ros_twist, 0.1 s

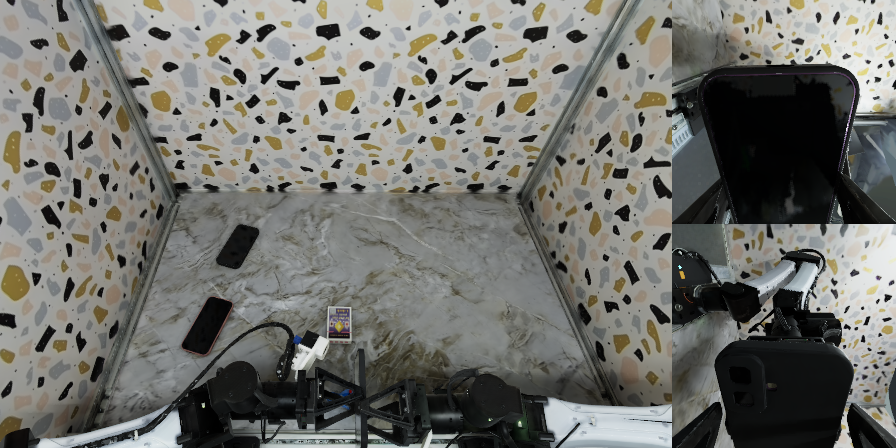R 20 2 239, -1 100 -2, 0 2 100, 89. L 42 26 237, 0 -100 -1, 1 -1 100, 74. Camera -138 62 889, 65 -1 -76, 0 -100 1

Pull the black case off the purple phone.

right_twist: {linear: {x: 0.000, y: 0.000, z: 0.000}, angular: {x: 0.00, y: 0.00, z: 0.00}}
right_gripper: {position: 0.090}
left_twist: {linear: {x: 0.000, y: 0.000, z: 0.000}, angular: {x: 0.00, y: 0.00, z: 0.00}}
left_gripper: {position: 0.064}
